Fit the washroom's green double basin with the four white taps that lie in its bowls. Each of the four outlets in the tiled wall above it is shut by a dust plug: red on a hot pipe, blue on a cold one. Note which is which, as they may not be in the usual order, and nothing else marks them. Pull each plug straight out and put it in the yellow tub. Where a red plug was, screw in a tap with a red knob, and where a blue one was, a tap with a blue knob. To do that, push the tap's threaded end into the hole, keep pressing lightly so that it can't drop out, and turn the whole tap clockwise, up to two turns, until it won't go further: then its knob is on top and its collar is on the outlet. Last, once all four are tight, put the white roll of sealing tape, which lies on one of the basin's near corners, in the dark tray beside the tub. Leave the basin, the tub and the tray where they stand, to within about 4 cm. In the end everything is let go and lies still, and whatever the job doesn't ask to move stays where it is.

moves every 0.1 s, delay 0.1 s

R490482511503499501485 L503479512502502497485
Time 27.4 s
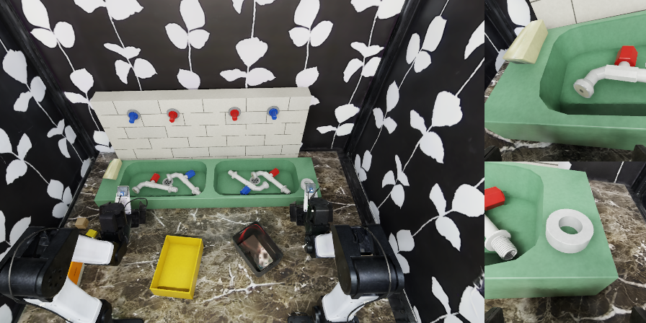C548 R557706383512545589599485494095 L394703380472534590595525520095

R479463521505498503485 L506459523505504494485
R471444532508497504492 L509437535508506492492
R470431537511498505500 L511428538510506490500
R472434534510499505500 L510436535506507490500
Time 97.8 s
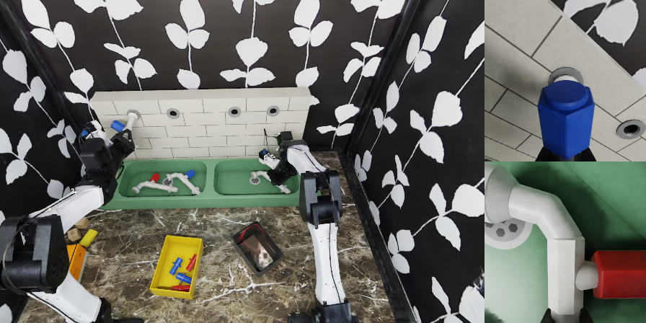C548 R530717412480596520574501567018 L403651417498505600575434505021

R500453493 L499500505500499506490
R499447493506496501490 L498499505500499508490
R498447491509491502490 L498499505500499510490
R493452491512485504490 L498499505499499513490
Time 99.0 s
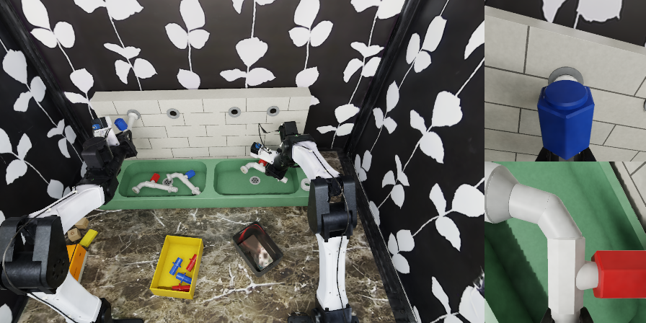C548 R520696406460586532543487589018 L402651417496506600597477505021

R454475505523474509490 L498499505499499529490
R453476504523474509490 L498500505500499529490
R452476503523474510490 L498500505500499529490
R452476503523474510490 L498500505500499529490
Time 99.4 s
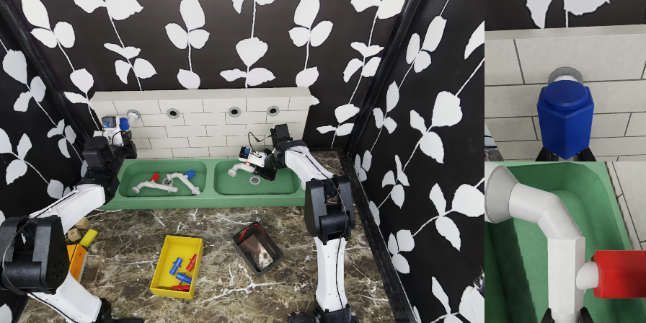C548 R508695407447577534523475594018 L402651417495506600600505505021

R452476502522474510490 L498500505500499529490
R454477502522474510490 L498500505500499529490
R458482501520476509490 L498500505500499527490
R467487501516481507490 L498500504500499521490
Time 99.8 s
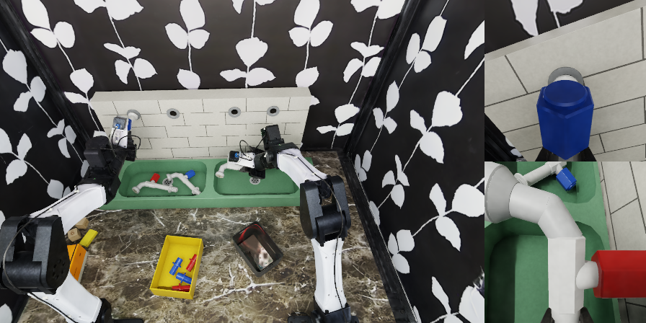C548 R496690407433567533504459591018 L401650417494505600595532504021

R472491501513483507490 L498500504500499518490
R476494501511484506490 L498500504501499516490
R477495501510485506490 L498500504501499514490
R479493501510487505490 L498500504501499512490
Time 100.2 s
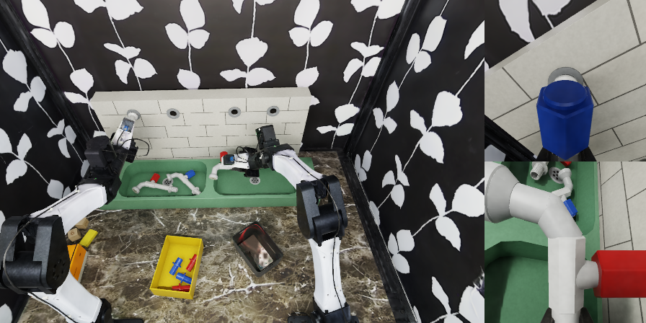C548 R489689406426560529493449586018 L401650417494505600587550503021

R482492501508489505490 L498500504501499509490
R486492502506492505490 L498500504501498514490
R490494502505494504490 L498500504501499519490
R492496502503496503490 L498500503501499523490
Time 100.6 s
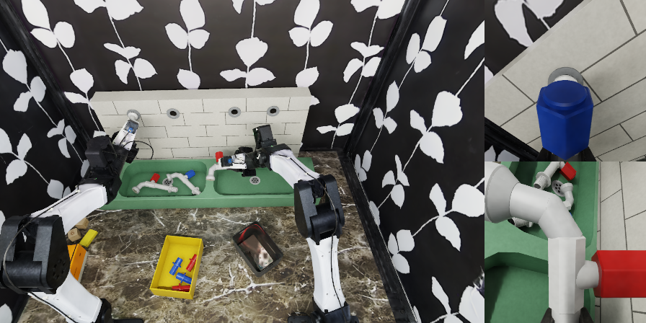C548 R486687406422557527487444582018 L401650417494505600580560502021

R493497501502496503490 L498501501501499526490
R493497501502497503490 L498501499501499527490
R493498501502497503490 L498501497501499527490
R494499501501497503490 L498501495502499527490
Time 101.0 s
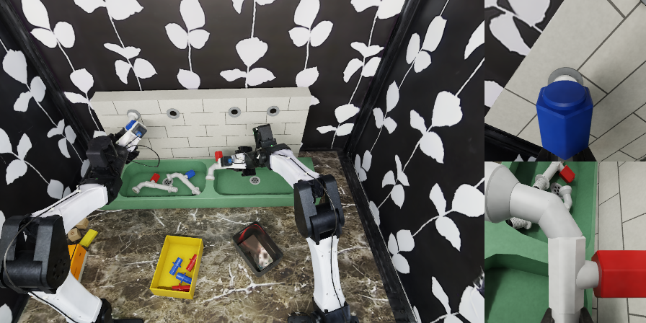C548 R485687407421556527487443581018 L401649417493505600562578500021

R496499501 L498501493502499526490
R498499501 L498501493501499519490
L498501494501498511490
L498501494501498505490
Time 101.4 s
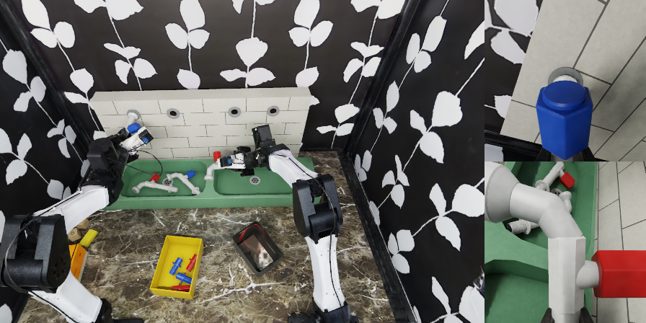C548 R484687407419554525486442580018 L401649417493503600543590500021

L498501493
L498501493
L498501493
L498501493
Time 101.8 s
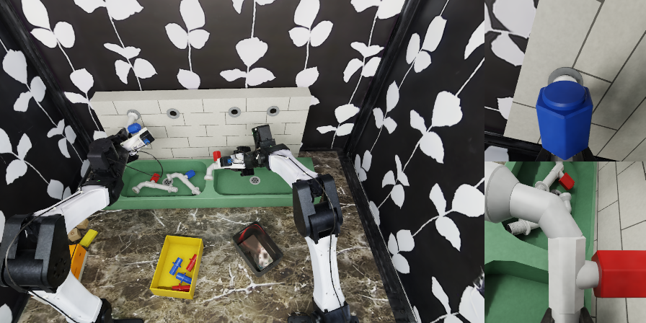C548 R483687407419554525486442580018 L401649417493503600540592500021

L498501493
L498501494
L498501493
L498501493
L498501493
L498501494
L498501493501498499540
L498501493501499499540
L499501494501499499540
L501501495500500499536
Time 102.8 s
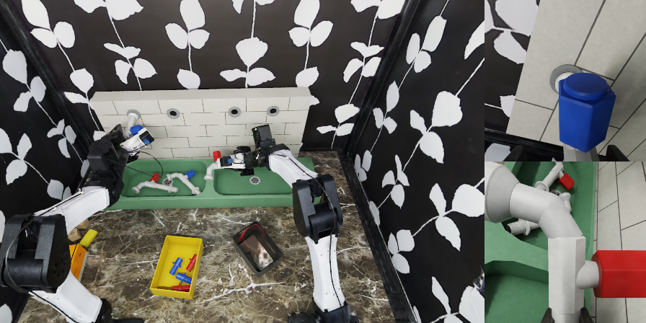C548 R483687407419554525486442580018 L400649416492502600539592501061

L501499496500500499531
L502498497500501499514
L502500499
L502503500
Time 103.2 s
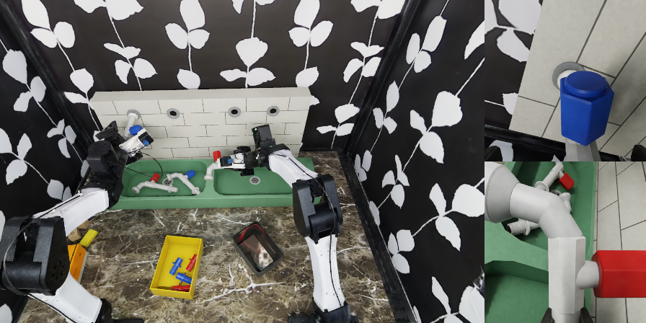C548 R483687407419554525486442580018 L400648415491501600539592503094

L502504500
L500506497500503493500
L499507493501505486500
L497506491503506481500
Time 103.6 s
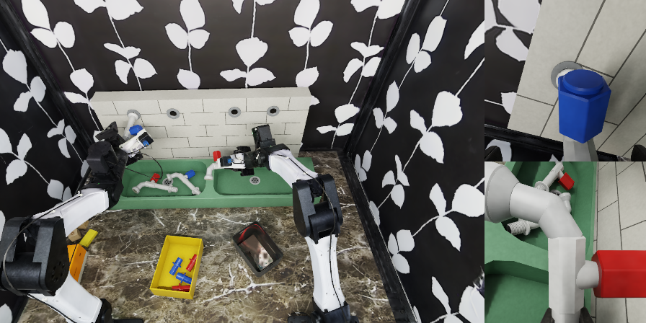C548 R483687407419554525486442580018 L401650414492502600542591502094

L496501490505507478500
L495495493507504461500
L497493497506502444500
L500492500506501431500
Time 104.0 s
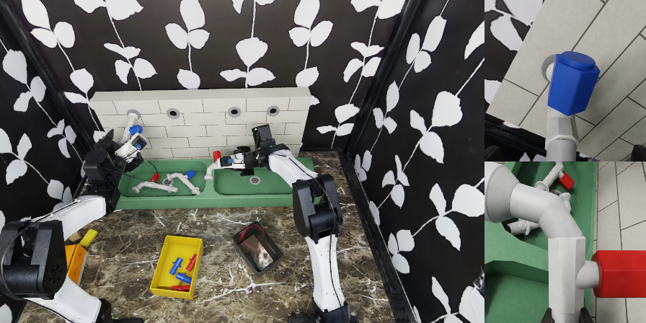C548 R483687407419554525486442580018 L400653412496501600564577502094

L499493500505501424500
L498494500504500420500
L498495500504500419500
L497496500503500418500
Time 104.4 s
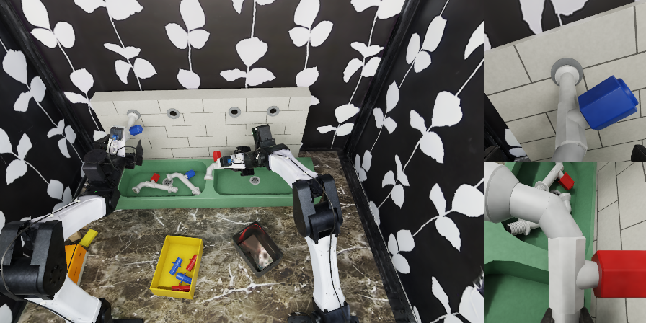C548 R483687407419554525486442580018 L401653412494499600598517506094

L497496500503500418500
L497496500503500418500
L497496500503500418500
L500495500503500436500
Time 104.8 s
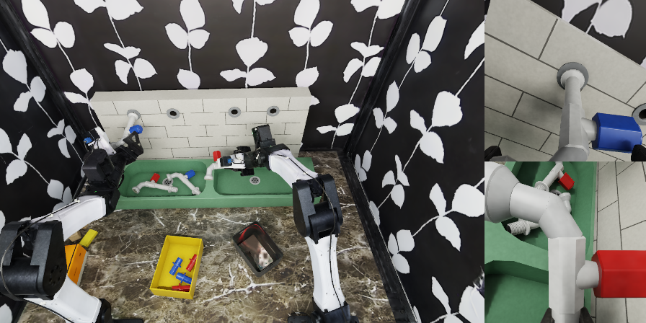C548 R483687407419554525486442580018 L402653411492500600581442507094

L503494501502500455500
L505493501502500471500
L505492501502500480500
L505492501501500487500
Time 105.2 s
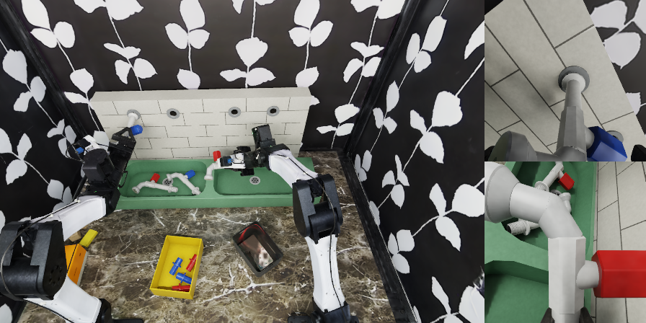C548 R483687407419554525486442580018 L403653411491502600546411506094

L502492501502499469481
L498492501502498450481
L497493502502498433467
L497494502502498425476
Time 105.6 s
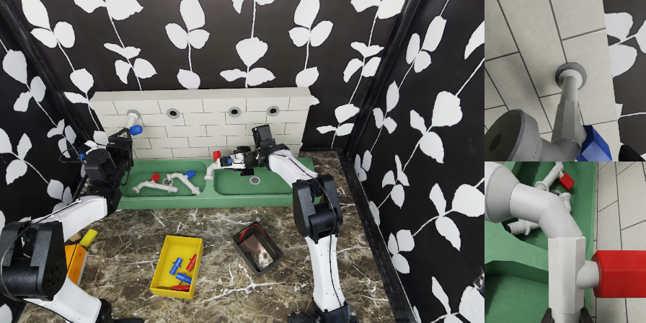C548 R483687407419554525486442580018 L404652411492503600515401504070

L496494502502499444471
L495495502501499465483
L496495502501499483460
L496495502501499492463
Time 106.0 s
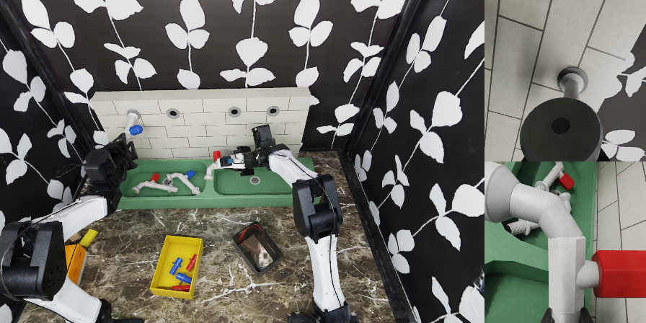C548 R483687407419554525486442580018 L405652411492505600464407502028

L497496502500500497481
L497496502500499498481
L497496502500499499481
L498496502500500522490
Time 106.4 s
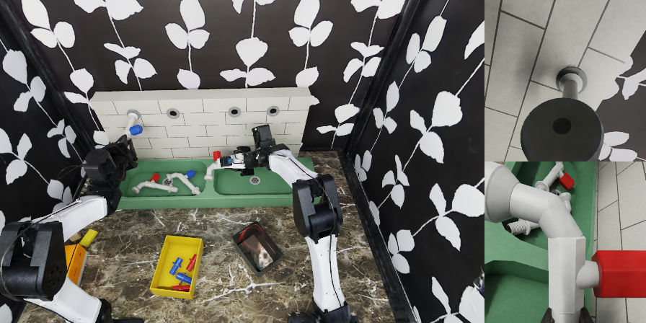C548 R483687407419554525486442580018 L405651411493505600460408502020

L497496502499499545490
L499496502499500566490
L499496502499500580490
L499496502499500586490
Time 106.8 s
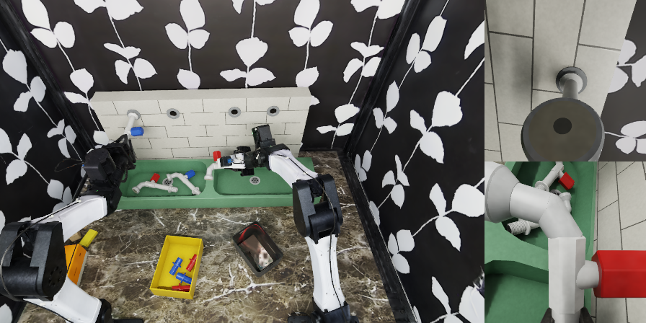C548 R483687407419554525486442580018 L404652412491504600493400504021

L500496502499501588490
L501496501499501589490
L502497501499502589490
L502497501498502590490
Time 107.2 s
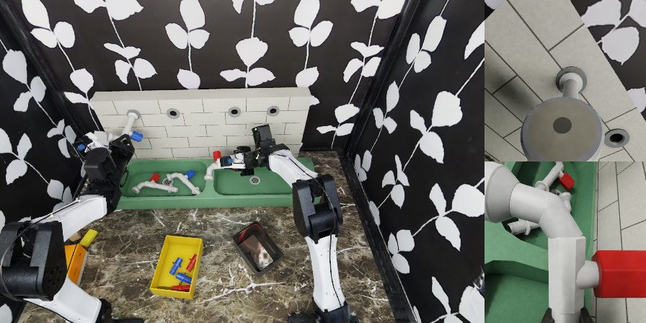C548 R483687407419554525486442580018 L403652412489501599565424508021

L502497501498502591490
L503498501498503593490
L504498501497503595490
L504499501497503596490
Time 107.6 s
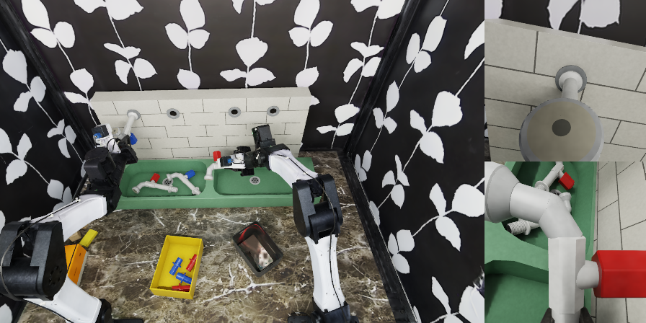C548 R483687407419554525486442580018 L401651412491498600599489509021

L505499501497503598490
L505499501497503599490
L505500501496504601490
L505501501497504580490
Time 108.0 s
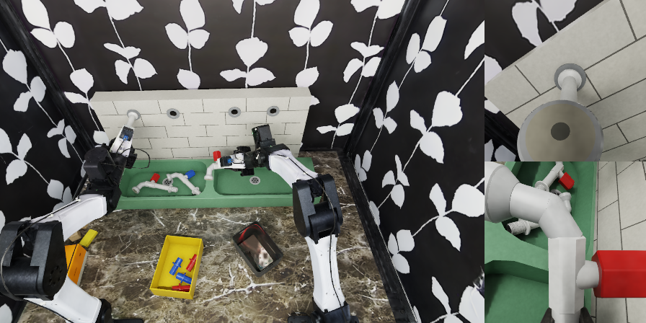C548 R483687407419554525486442580018 L401650412493497600580559507021

L505501501497504559490
L506502501498504538490
L506503501498504523490
L506503501498504515490
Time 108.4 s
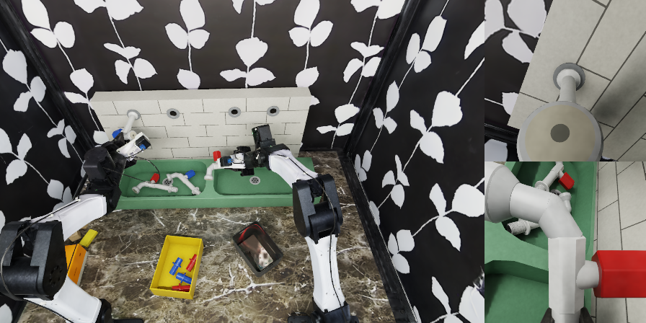C548 R483687407419554525486442580018 L401649412495498600543590504021

L506503501498504511490
L506503501498504508490
L506504501498504507490
L506504501498504506490
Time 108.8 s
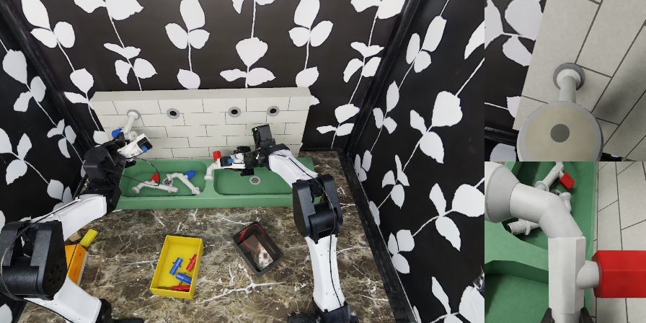C548 R483687407419554525486442580018 L401649412496498600537593504021

L506503500498504505490
L505503500498503504490
L505504500499503503490
L503503500499502502490
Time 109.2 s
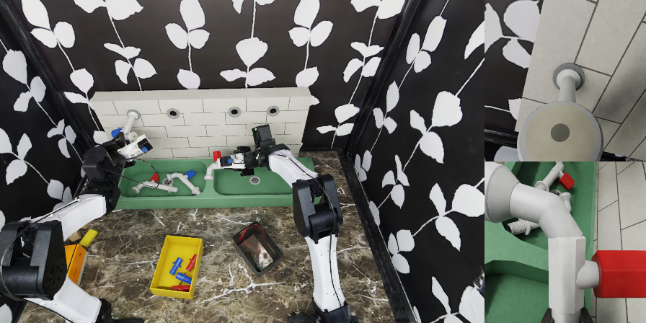C548 R483687407419554525486442580018 L401649412497498600533594503020

L503503500
L503503500
L503503500
L503503500
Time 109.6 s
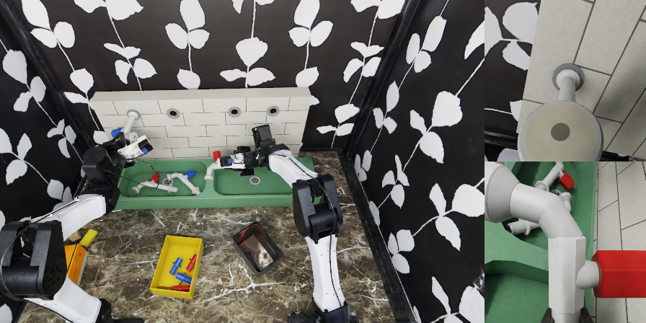C548 R483687407419554525486442580018 L401649412497498600531595503020

L502503500
L502503500
L502503500
L502503500
L502503500
L502503500
L502503500499501498540
L502503500499501498540
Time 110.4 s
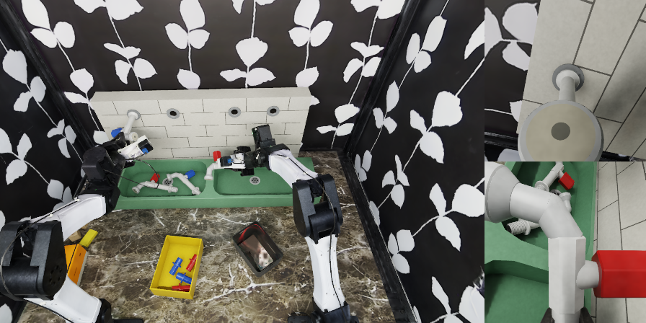C548 R483687407419554525486442580018 L401649412498499600531595502024

L499501500500499499540
L490496500502495499537
L487494501503493499531
L488494501503494499514
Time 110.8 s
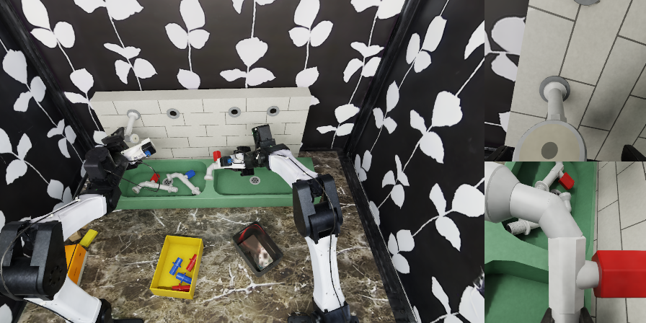C548 R483687407419554525486442580018 L405651412504502600532595497087

L490494500503494499500
L492494500503496500500
L495496500502497500500
L501496500501498493500
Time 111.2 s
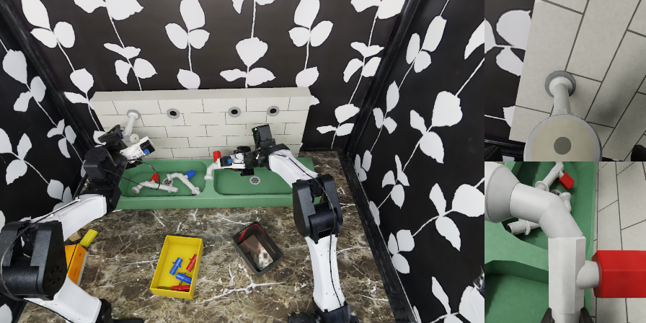C548 R483687407419554525486442580018 L403650412501500600532595500093

L508497499501499485500
L507497499501500463500
L506497499501501444500
L503498499502501429500
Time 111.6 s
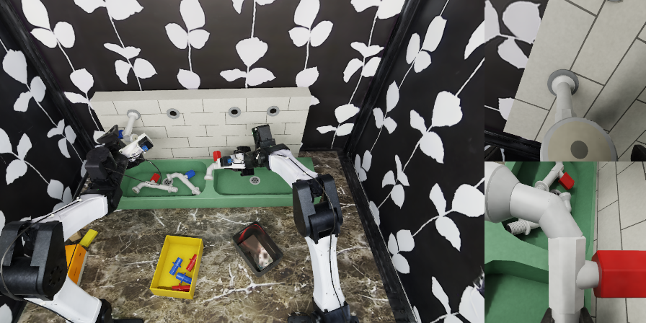C548 R483687407419554525486442580018 L403650412498499600550587502093

L502498499502501422500
L502497499502501418500
L502498500502501416500
L502497500502501415500
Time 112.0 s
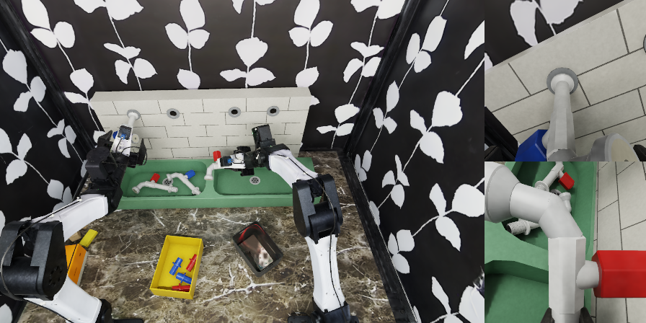C548 R483687407419554525486442580018 L403650412495497600595531506093

L503497499502501415500
L503497499502501415500
L502497499502501415500
L499499501502501435500
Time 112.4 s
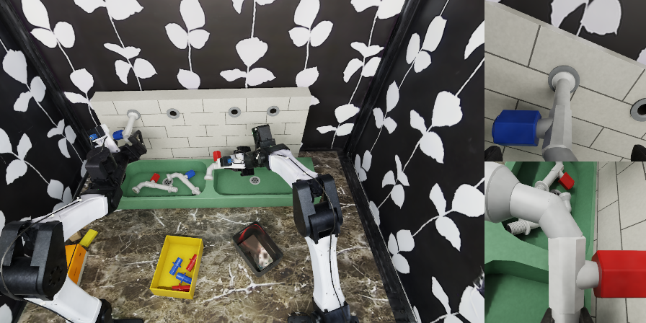C548 R483687407419554525486442580018 L404651412491499600587451507093

L497499502501501455500
L495500503501501472500
L495501504500501481500
L494501504500501487500
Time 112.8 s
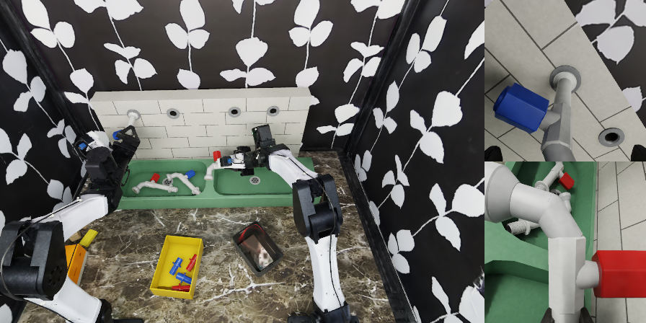C548 R483687407419554525486442580018 L404651412490500600555417506093

L496502504501502469482
L499502504501502450482
L501502504502503434466
L502502503502503426476
